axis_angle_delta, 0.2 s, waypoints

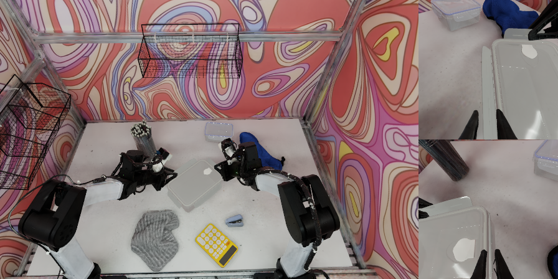R 399 -104 96, 49 66 -58, 58 -74 -35, 7. L 378 77 88, 44 -73 -53, -78 -60 18, 19. Camera -120 -67 905, 63 0 -77, -2 -100 -1

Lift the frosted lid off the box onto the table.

right position: -0.8 -0.2 -0.6; rotation: -0.86 0.52 0.00 2.9; gripper: 0.3
left position: -0.3 0.1 0.2; rotation: 0.84 -0.41 0.36 1.2; gripper: 1.6
